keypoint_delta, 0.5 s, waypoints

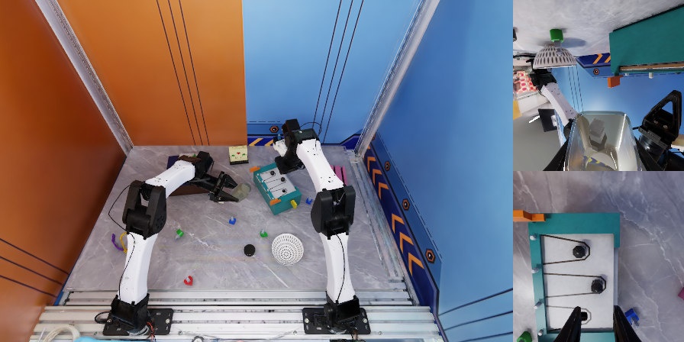R 115 730 632, -13 95 29, 90 -1 44, 29. L -72 744 525, 93 26 -27, 30 -9 95, 45. Camera 879, 0 76 65, 100 0 0

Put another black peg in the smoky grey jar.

R500522503501503486509504490 L500500500497501490503499510
